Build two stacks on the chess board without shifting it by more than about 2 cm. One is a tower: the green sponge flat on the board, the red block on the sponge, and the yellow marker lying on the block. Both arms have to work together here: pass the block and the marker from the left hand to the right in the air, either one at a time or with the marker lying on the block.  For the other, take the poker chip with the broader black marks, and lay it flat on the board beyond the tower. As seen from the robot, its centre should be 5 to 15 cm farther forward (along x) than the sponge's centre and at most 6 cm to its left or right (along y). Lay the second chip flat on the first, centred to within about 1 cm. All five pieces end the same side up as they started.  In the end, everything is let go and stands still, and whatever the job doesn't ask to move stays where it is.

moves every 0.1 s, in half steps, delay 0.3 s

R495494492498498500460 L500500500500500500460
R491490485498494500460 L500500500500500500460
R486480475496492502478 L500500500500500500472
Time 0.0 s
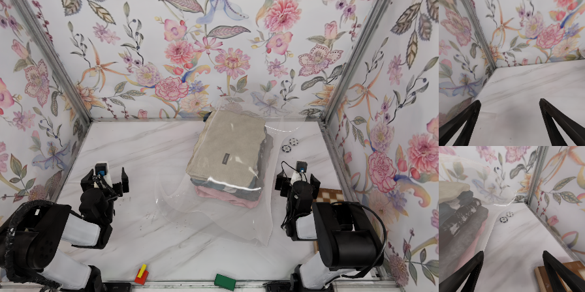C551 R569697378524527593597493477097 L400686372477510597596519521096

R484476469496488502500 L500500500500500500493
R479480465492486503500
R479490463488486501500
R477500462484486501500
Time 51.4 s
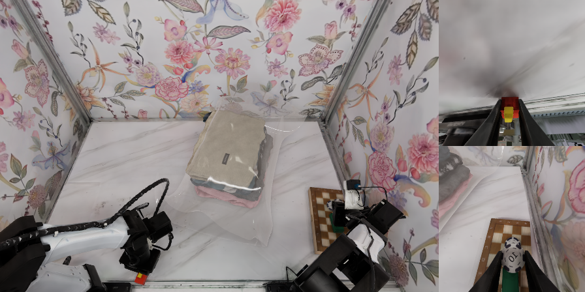C551 R600700350502562578600499498039 L440719298494598479597501476027

hold
hold
R502498502
R502498502
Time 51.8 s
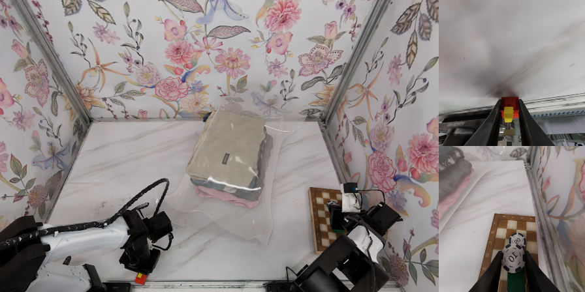C551 R598703348500564577600501499039 L440719298494598479597501476027

R502498502
R502498502
R502498502
R504498502
R504498502
R504498502
R502498502
R502498502
R504498502
R504498502
R502496502
R502496502
R504496502
R504498500
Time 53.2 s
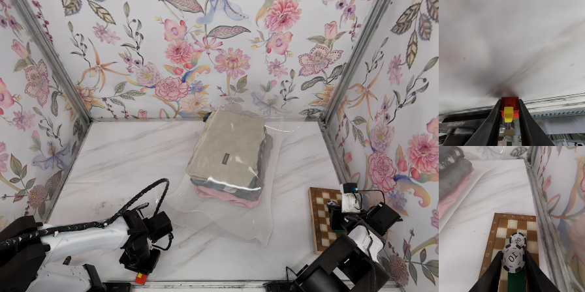C551 R598703348499564576600502499039 L440719298494598479597501476027

R502498502
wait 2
R505502510500506500490
R509506517498510500490
R514514529498516500490
R519518535496518500490
R518514529498518498490
R520514521498516498490
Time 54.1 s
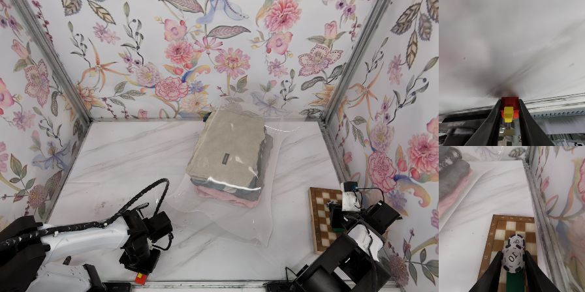C551 R598704349501565576600502498039 L440719298494598479597501476027

R519512517500514496490
R515516513500512498490
R511518509500508498490
R506518506500506498490
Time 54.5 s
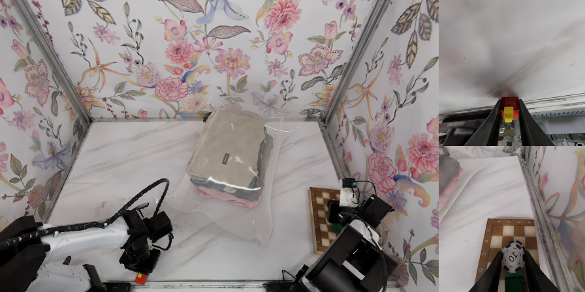C551 R600706353505566575600502492039 L440719298494598479597501476027

R502520502
R498522498
R496526496
R493526492
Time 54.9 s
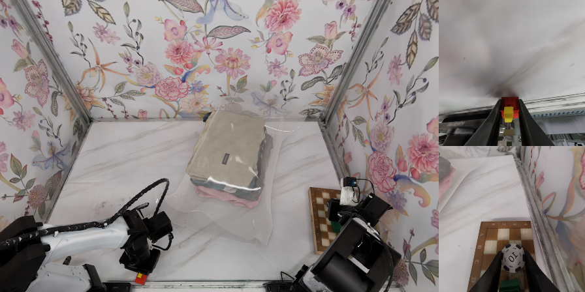C551 R602708355508566575599501488039 L440719298494598479597501476027

R491524493
R491518493
R491516493
R491518493
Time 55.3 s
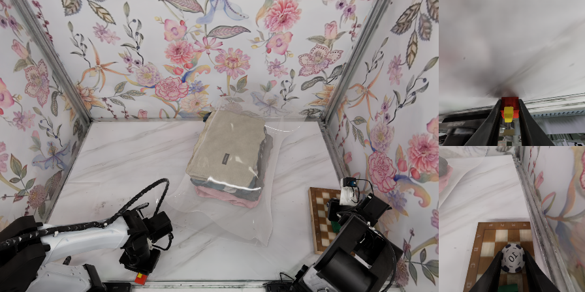C551 R602709356509566575599500488039 L440719298494598479597501476027

R489518491
R491516493
R494510494
R500504498
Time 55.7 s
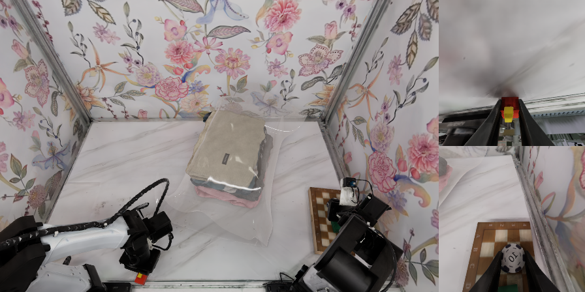C551 R602710356509566575599500488039 L440719298494598479597501476027

R500500500
hold
hold
R500500500500500500516 L500488500
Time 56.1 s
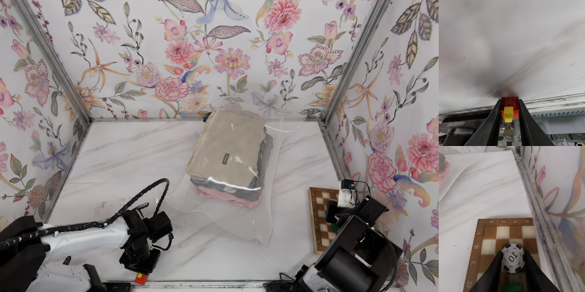C551 R601711355509567574599501487039 L440719298494598479597501476027

R500500500500500500516 L500478500
R500486500500500500512 L504460502500496500490
R500472500 L511442507502494498490
R498448500 L528440520502482498490
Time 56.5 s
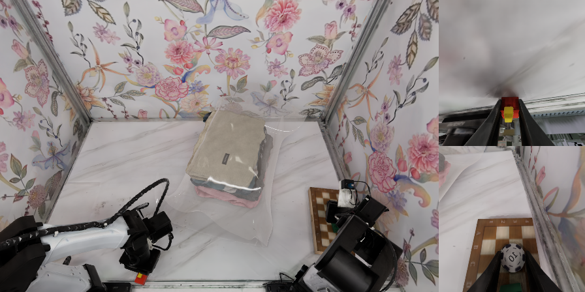C551 R601711355509567574599501487047 L440719298494598479597501476027

R500424502 L536446525502474498490
R488410507 L542464529498462500490
R470414504500504502500 L549478532496454500490
R440440501494504506500 L551480536496450500490
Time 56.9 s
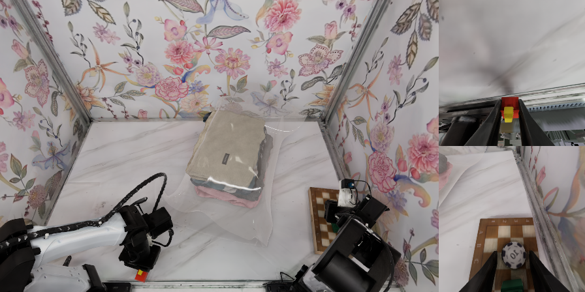C551 R601708354509567574599501487053 L442713300496598480598500480027

R424460498492508507500 L555474542498448498490
R446478496492508507500 L545474535502460496490
R449480488494504504500 L539470533500464496490
R448480480494500504500 L532466532500466498490
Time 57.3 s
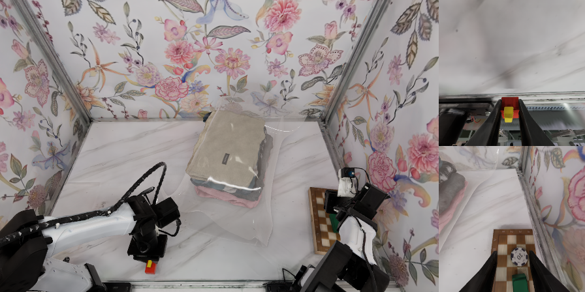C551 R595696357509564576599499489053 L448710305498598479600502501027

R430472477496492502500 L537460539500464498490
R418470474498484502500 L535454541500464498490
R420474470496482502500 L531450540498464500490
R421478466496480502500 L527450536496464500490
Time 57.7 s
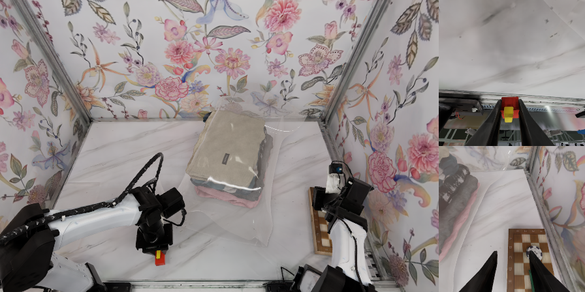C551 R584692357506565576600500491053 L454707310503598480598501519027

R446486472494486502500 L520462523496472500490
R448482472496484502500 L520462523496472500490
R442478472496482500500 L522460526494468500490
R430468473500478500500 L527456536496466500490
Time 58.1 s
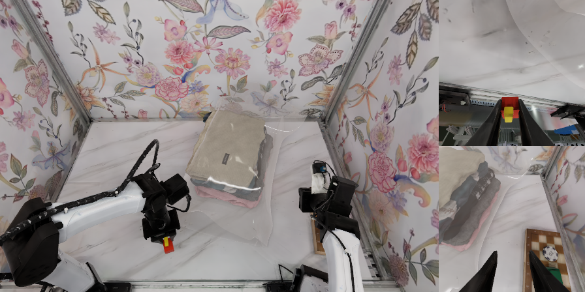C551 R570687354497564577600500504053 L459701317507598482594499535027

R426458473504474500500 L529456538496464500490
R430454473504476500500 L529458534496464500490
R444460476502480500500 L522464524496470500490
R442462474502480500500 L520468521496472500490
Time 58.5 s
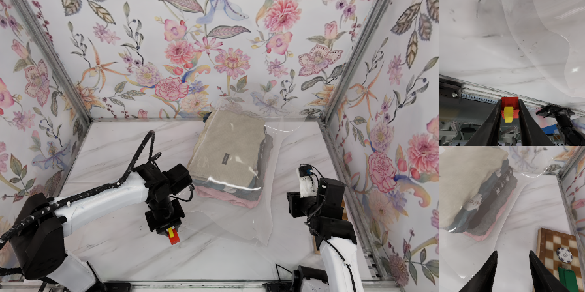C551 R559685350486565575598501517053 L462696322510598483587500549027

R440464470504482502500 L517470519496474500490
R431466469504480502500 L513478515496482500490
R431466469506482502500 L509484509498488498490
R442468472506486502500 L504490502498494498490
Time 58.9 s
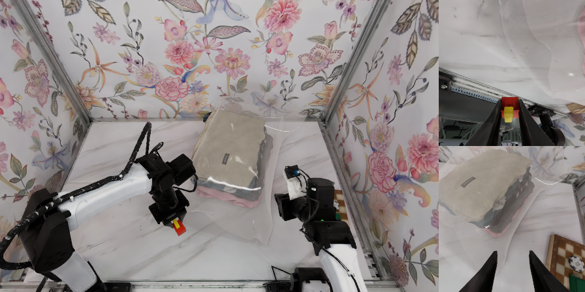C551 R548681347475564573595501532053 L466691327512598485579500561027

R446470476506490502500 L504490500
R452472478508492503500 L504490500
R452472478508494503500 L502490500
R454472479510496505500 L504490502
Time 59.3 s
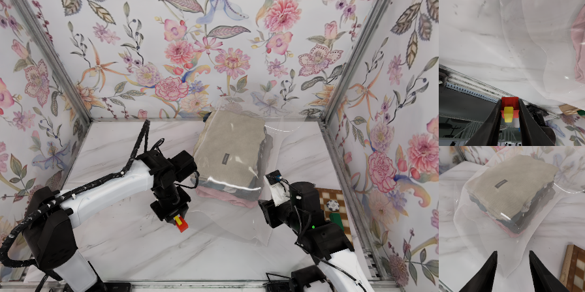C551 R534679341463562569588501547053 L467690328512598485576500565027

R453474484510498505500 L504492502
R453476486513500507500 L502494502
R451480488513500507500
R451486488513502507500
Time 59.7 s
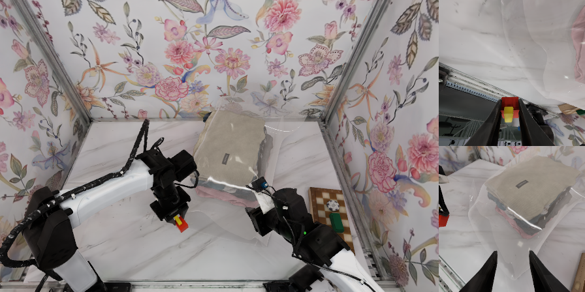C551 R524678335456562565583501556053 L467689328513598484575501566027

R451494488511502507500
R449500486511504507500
R445500484511504509500
R438500481513506511500
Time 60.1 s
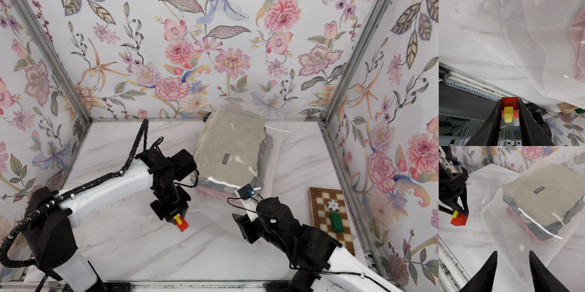C551 R513677330450559563578500562053 L467689328513598484575500566027

R436500481513506513500
R434502481515508515500
R437500483515510517500
R451494490513512517500
